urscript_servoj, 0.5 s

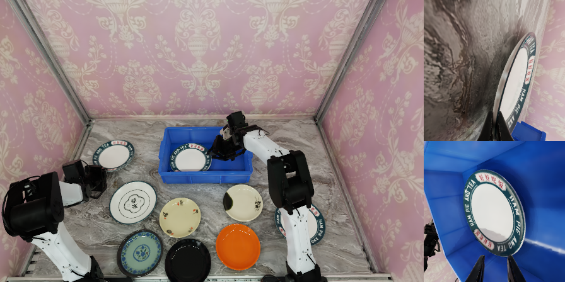R joints 19 127 101 -37 -35 38, 463 -45 87, 16 66 -73, -12 -73 -68, 26. L joints 20 108 42 27 20 -75, 428 397 25, 80 -8 -59, 59 -5 80, 6. Camera -118 -49 887, 63 0 -78, 0 -100 -1
servoj([0.3280, 2.2217, 1.7696, -0.6380, -0.6048, 0.6611]) # right
rq_move(184) # right
servoj([0.3523, 1.8856, 0.7363, 0.4648, 0.3462, -1.3060]) # left
rq_move(240) # left

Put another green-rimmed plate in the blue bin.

servoj([0.3691, 1.9895, 1.7663, -1.0215, -0.5248, 0.5662]) # right
rq_move(181) # right
servoj([0.3324, 1.6369, 0.8266, 0.1303, 0.3973, -1.2991]) # left
rq_move(255) # left
